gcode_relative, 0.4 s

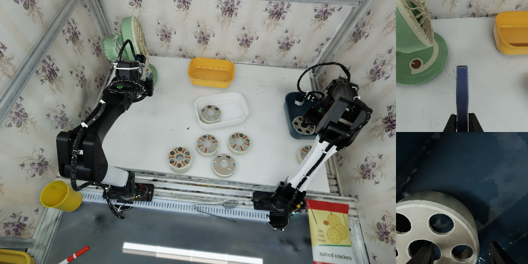R 383 -476 39, 8 10 -99, 73 -68 -1, 53. L 407 259 208, 77 -9 -63, -11 -99 0, 10. Camera -196 8 894, 49 3 -87, 7 -100 0

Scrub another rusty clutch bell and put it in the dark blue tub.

T1 G91 G1 X0.0 Y0.1 Z5.5 A-2.5 B2.3 C-0.1 S52.3
T2 G91 G1 X0.0 Y0.0 Z0.0 A0.0 B0.0 C0.0 S0.0
